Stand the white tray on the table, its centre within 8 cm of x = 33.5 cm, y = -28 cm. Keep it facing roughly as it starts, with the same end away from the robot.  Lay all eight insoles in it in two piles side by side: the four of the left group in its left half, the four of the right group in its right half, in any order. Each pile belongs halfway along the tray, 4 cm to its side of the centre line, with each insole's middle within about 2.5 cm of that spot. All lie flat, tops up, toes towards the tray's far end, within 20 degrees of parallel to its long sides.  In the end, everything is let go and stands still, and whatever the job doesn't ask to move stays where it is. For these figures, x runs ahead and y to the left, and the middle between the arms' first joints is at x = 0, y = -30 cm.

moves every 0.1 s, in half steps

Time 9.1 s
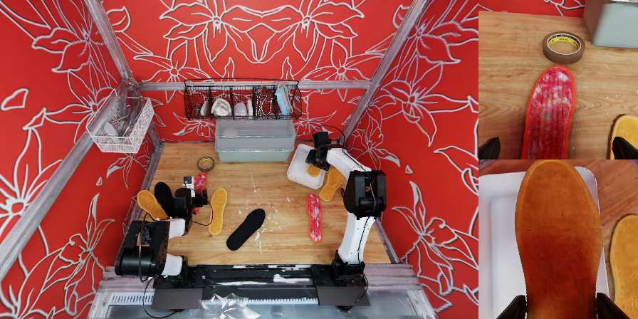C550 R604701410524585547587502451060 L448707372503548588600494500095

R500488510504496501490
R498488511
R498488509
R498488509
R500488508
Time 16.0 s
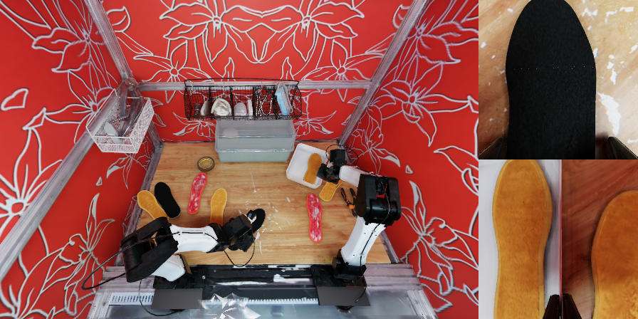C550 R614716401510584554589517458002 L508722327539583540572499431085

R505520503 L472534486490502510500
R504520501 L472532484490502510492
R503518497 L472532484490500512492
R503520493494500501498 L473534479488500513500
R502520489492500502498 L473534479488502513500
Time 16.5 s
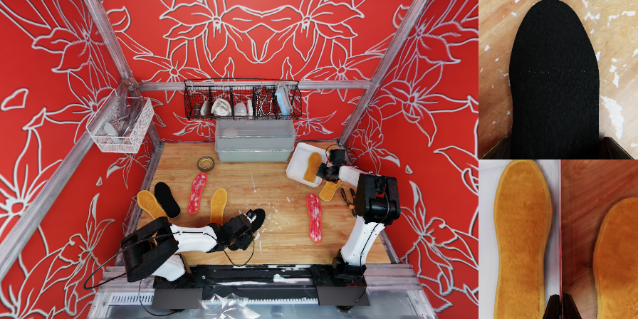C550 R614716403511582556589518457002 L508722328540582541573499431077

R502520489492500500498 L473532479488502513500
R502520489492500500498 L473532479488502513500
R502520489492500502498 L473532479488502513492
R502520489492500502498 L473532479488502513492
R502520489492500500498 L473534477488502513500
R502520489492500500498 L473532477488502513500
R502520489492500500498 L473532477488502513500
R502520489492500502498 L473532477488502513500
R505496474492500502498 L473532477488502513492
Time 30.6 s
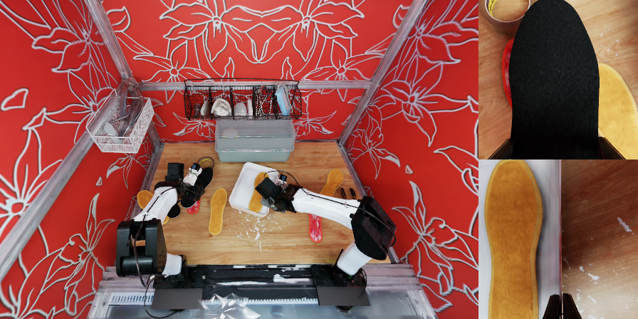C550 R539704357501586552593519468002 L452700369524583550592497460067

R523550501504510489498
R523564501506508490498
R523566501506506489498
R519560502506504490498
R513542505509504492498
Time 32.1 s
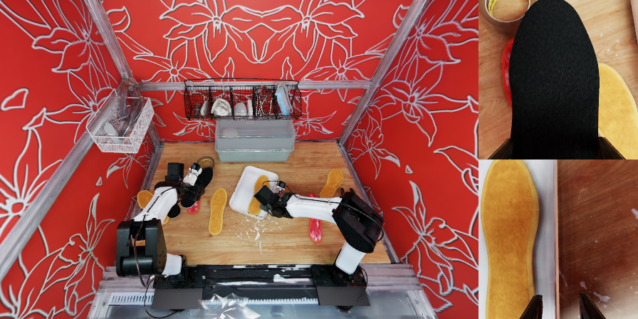C550 R540718358503584554591519465031 L452700369524583550592497460067

R520516489497500488500 L526500498
R513506493498500492500 L553500499
R513474493 L600500499
R515444493 L631502498
R533410485499496496540 L645504499500490502490
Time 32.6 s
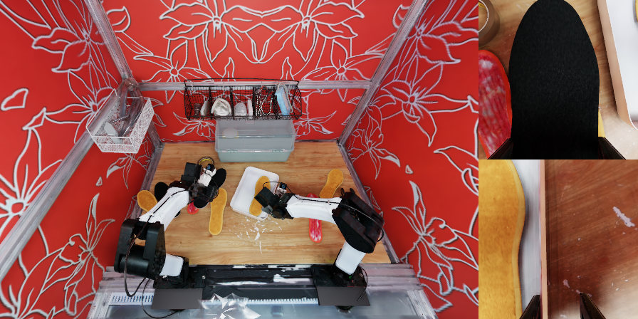C550 R543717356508585552592513464041 L471700367528583548589497454067

R547380480502494498540 L642504506500484502490
R588398463501490496528 L638506515500480502490
R625432444497486488509 L640504521502478502490
R658476425492482481500 L642502521504478501490
R660498418489476478500 L643502518504480501490
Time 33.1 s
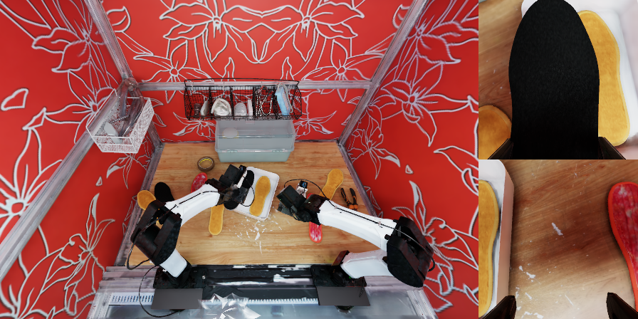C550 R565703347510584554594509468079 L505700366529584547588496453067

R643504422490474482500 L635504518502480502490
R629502427490472484500 L624508514502482502490
R594502443492476490500 L586514510499482504490
R564504454490478492500 L557518506499484506490
R525504472491480496500 L518520506498486509490
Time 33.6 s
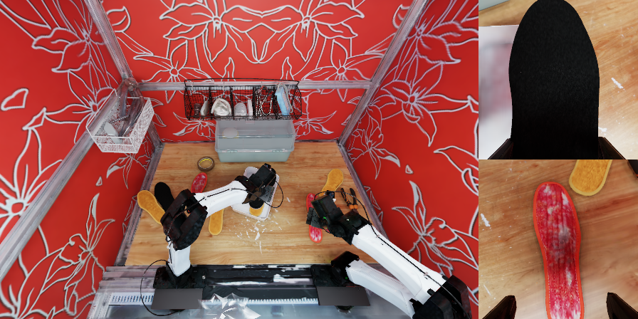C550 R590703336515584552597498474079 L529698367530582549590494456067

R502504483492482502500 L497520507498488511490
R492502491495486505500 L489522504498490511490
R491500496499492506500 L491522504500492508490
R489498498499494506500 L493522506500494508490
R489498498502496508500 L495522503500494508490
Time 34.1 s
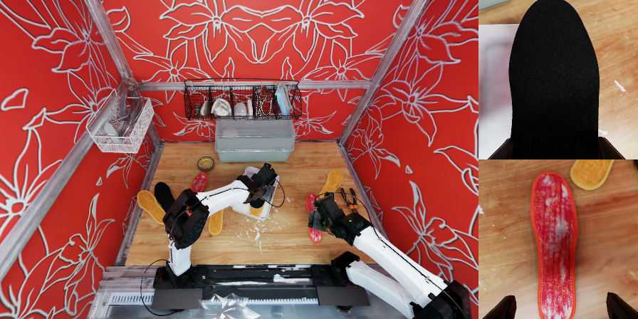C550 R590704334514585550598496480079 L529699367527583550591495459067

R490498500501496506500 L497518503499496506490
R494498501 L498510502
R496498501
L500496502
hold
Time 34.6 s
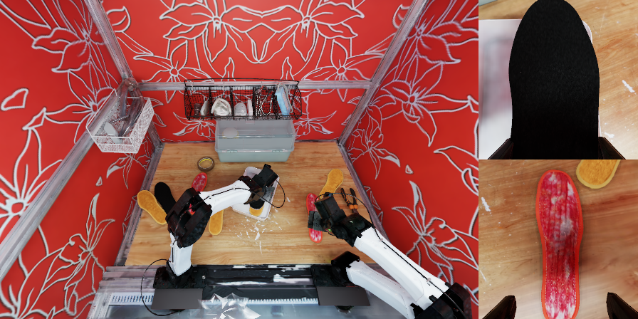C550 R589704334511586551598498482079 L528701368524583550592497460067

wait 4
L498516500500498500490
L495534503
L493558504500496500490
L490582502
L494586501
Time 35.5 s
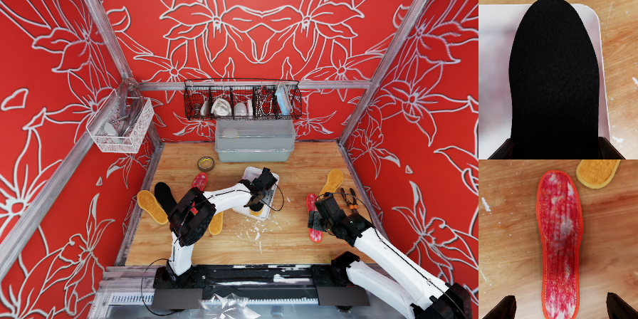C550 R589704334511586551598498482079 L528709367523584549592498461067

L505576503
L511554506
L513542503505498497490
L510532500
L506528499
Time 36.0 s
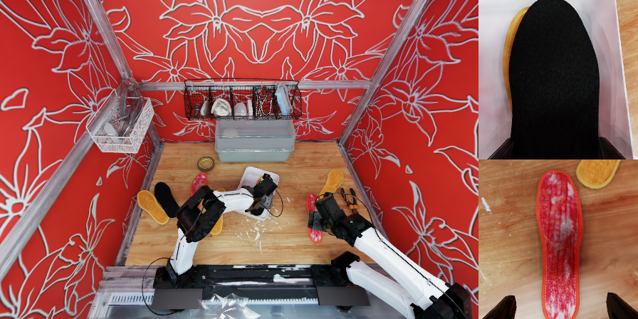C550 R589704334511586551598498482079 L530718368523583550592498462067

L500522500502498500514
L498518498500498500508
L495514497
L493516495
L493516495
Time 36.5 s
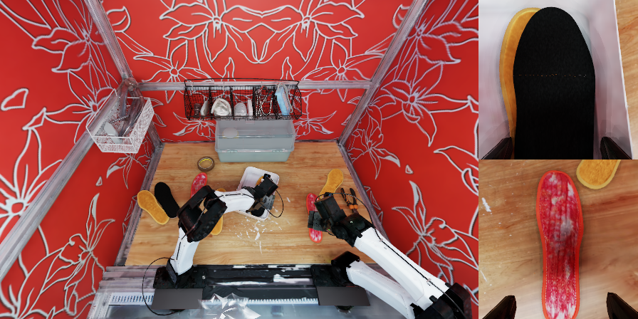C550 R589704334511585551598498482079 L530718368523583551593497462074

L493516495
L493514495
L495510497
L498504498
L500474500
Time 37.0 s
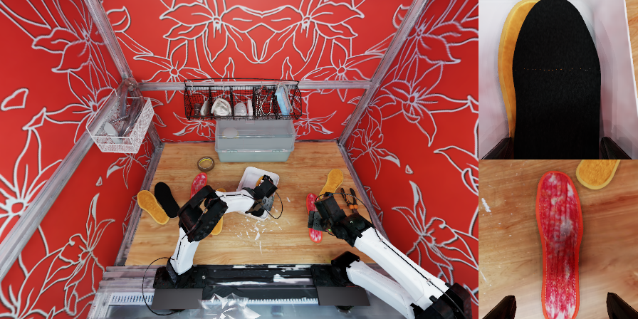C550 R589703334511585551598498482079 L529720367523583550593498463074

L500446500
L490410500500496500517
L484370501502492498517
L440368499503482495508
L395388496503474495500
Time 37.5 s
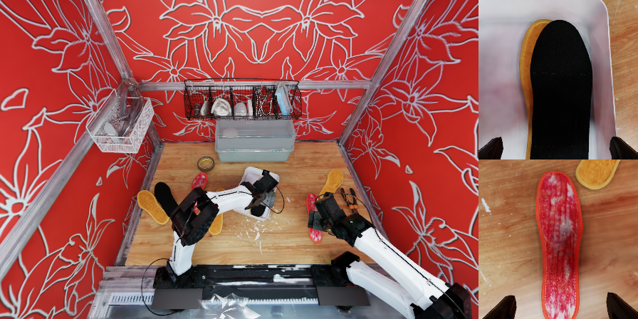C550 R589703334511585551598498482079 L526707367521583551594497466091

L348436486500464500500
L319476484495458503500
L318492482495454503500
L327488484496452501500
L333480485500450500500
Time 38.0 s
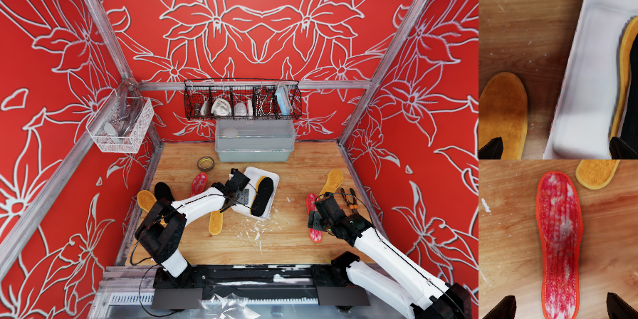C550 R589703334511585551598498482079 L492704364505585552600498494091

L333478485502448500500
L331482483500448500500
L328486480498448500500
L330490480498450500500
L333492475496452501500
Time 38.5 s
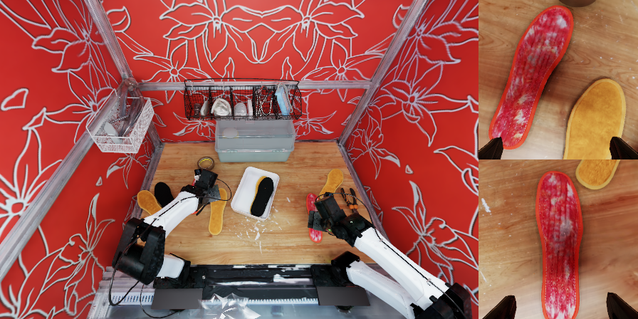C550 R589703334511585551598498482079 L457703362485585550595498532091

L339492473496458501500
L343492475496462501500
L356494476498472498500
L368494477498480498500
L405492486500490498500
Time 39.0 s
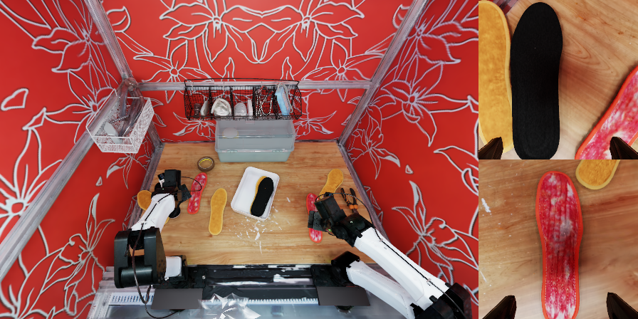C550 R589703334511585551598498482079 L423704357469586540580501561091

L436488496502498498500
L474488504503506497500
L494488510503510497500
L502486510503510497500
L502488508503508497500
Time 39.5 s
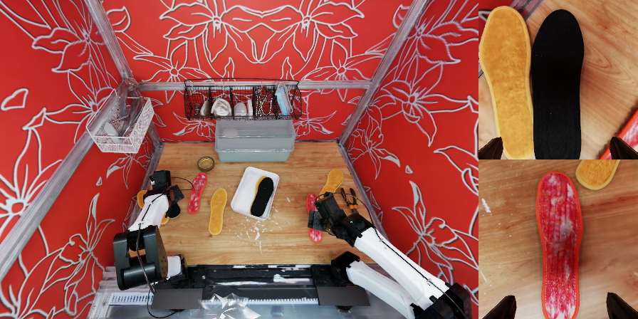C550 R589703334511585551598498482079 L417704356469586539579501561091

L502488508503506497500
L500486508503504497500
L502486508
L500486508
L501490504
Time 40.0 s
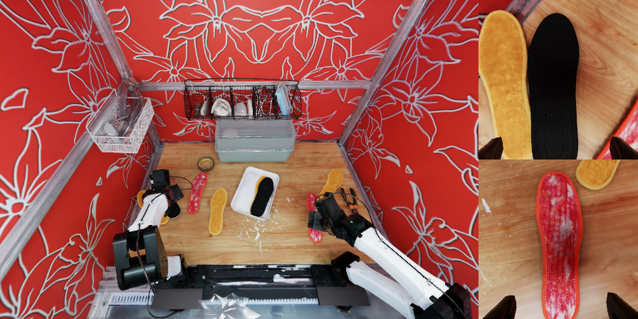C550 R589703334511585551598498482079 L417703357471586541581499559091

L500496500
hold
hold
hold
hold
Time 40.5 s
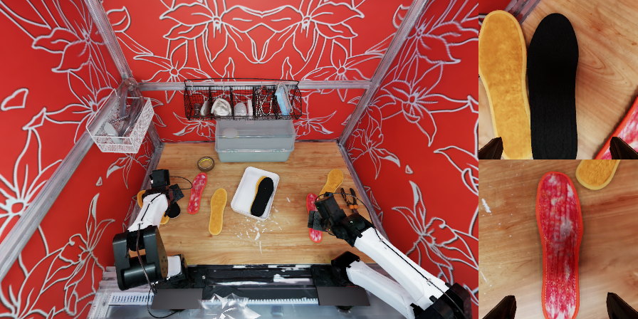C550 R589703334511585551598498482079 L417703357471587541581499559091

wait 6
L493516506500500502500
L488534511499500504500
L481562518497500507500
L478590521491500508500
L480596512491500508500
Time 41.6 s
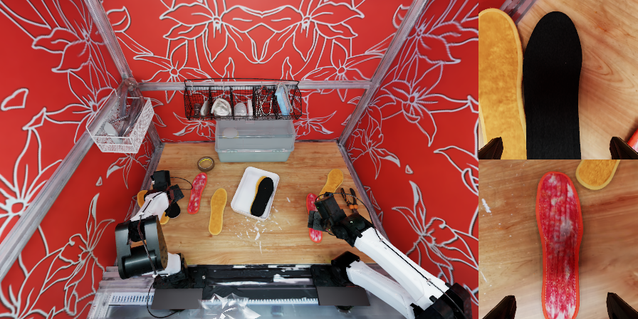C550 R589703334511585551598498482079 L415710360470587540580501559091

L482582512496500509500
L488558509502500508500
L489546506502500508500
L492538500
L495538495
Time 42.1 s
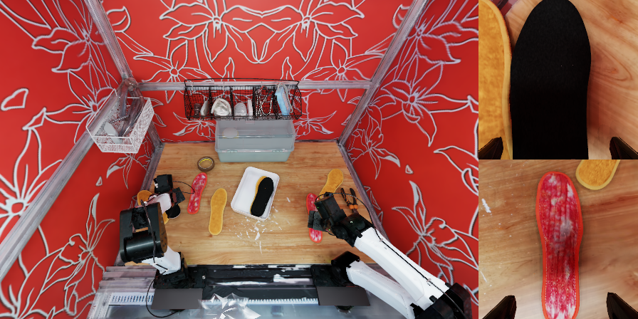C550 R589703334511585551598498482079 L414719363468586541581502559091

L496538491
L497538486
L500540482495500503500
L501540477494500501500
L501540477494500501500
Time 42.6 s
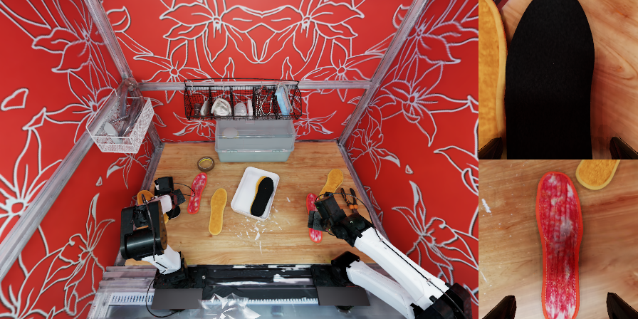C550 R589703334511585551598498482079 L414721362468585541581502559091

L501540477494500501500
L500534482494500501492
L502534479492500502492
L506534480492500500500
L508534480491502498500
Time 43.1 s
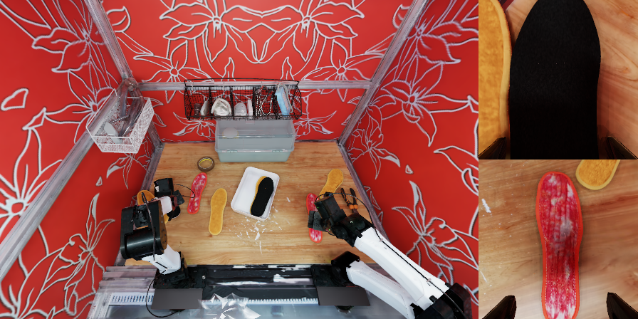C550 R589703334511585551598498482079 L413722362466584542580502560083

L508534480491502498500
L508534480491502498500
L508532480489502498492
L510532479489502496492
L512532479489502496500
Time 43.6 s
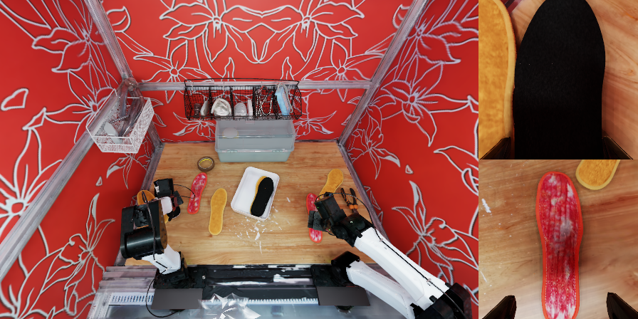C550 R589703334511585551598498482079 L412722362463583542579504561076

L514532481490502494500
L514532481490502494500
L514532481490502494500
L514530481490502494493
L514532481489502494493
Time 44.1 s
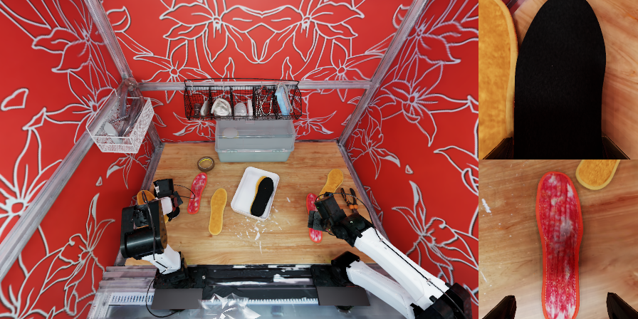C550 R589703334511585551598498482079 L411722362462583542579505561071

L516530480490504492500
L517530482490504490500
L517530482490504490500
L519530484490504490500
L521530483490504490492
L521530483490504490492
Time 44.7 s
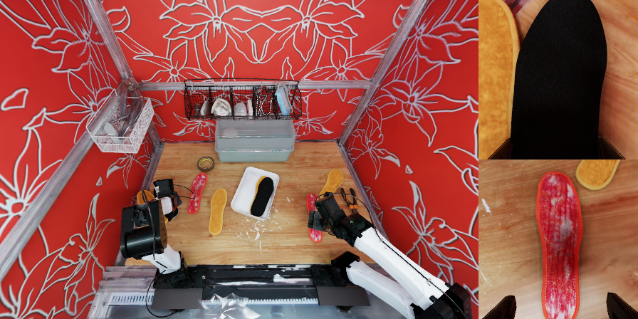C550 R589703334511585551598498482079 L411722362462582542579506561067

L521532483490504490495
L519530482490504490495
L519530482490504490495
L519532482490504490488
L520532481490504490490
L521532483490504490490
L520532481490504490490
L519530482490504490490
L519506482490504490490
L520480481490504490490
